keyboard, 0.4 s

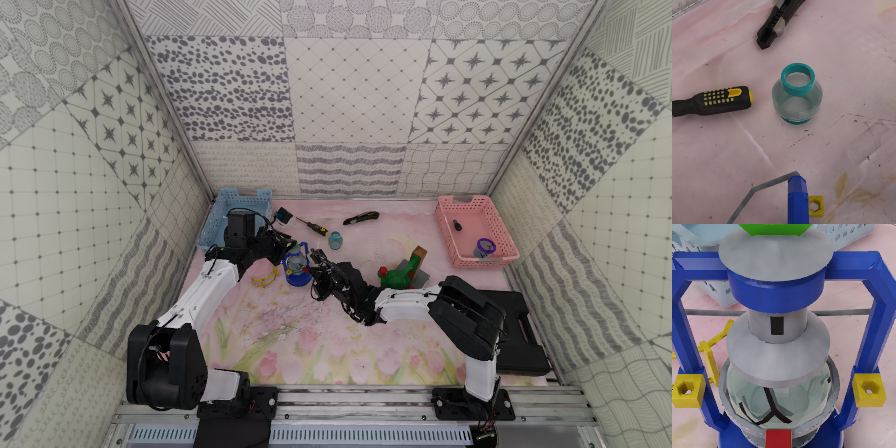R -63 771 442, -67 38 64, 69 0 72, 7. L -129 686 494, 56 56 61, 72 3 -69, 21. Camera 886, 1 77 63, 100 -1 0

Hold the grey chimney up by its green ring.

R> f1 x1 L> d1 f1 x2
